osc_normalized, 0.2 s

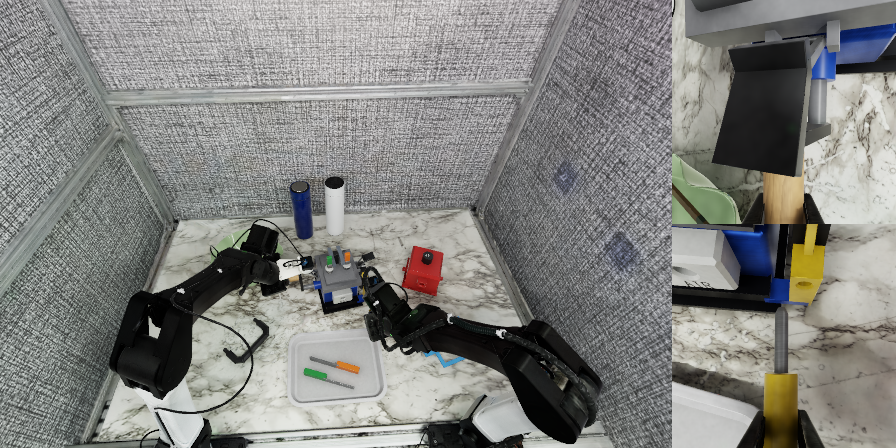R 280 -121 67, 52 16 -84, 27 -96 -2, 18. L 398 127 104, 38 -32 -87, -92 -19 -33, 20. Camera -124 6 885, 68 -3 -73, -5 -100 -1

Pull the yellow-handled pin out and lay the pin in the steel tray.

[-0.069, 0.049, -0.013, -0.003, -0.012, 0.206, 1.00, 0.118, 0.019, -0.014, 0.003, 0.014, -0.003, 0.92]
